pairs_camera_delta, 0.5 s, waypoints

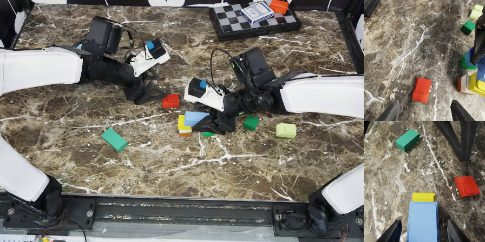R 40 -7 716, -75 28 60, 9 -85 51, 54. L -62 -92 746, 73 15 67, 32 79 -52, 63. Camera 689, 0 -52 -86

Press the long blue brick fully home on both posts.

R: position x=+0 y=+0 z=-1 rotation rx=+0.1 ry=-0.2 rz=+0.4 grip=+1 | L: position x=+20 y=+93 z=-13 rotation rx=+8.3 ry=+21.2 rz=+1.2 grip=+1
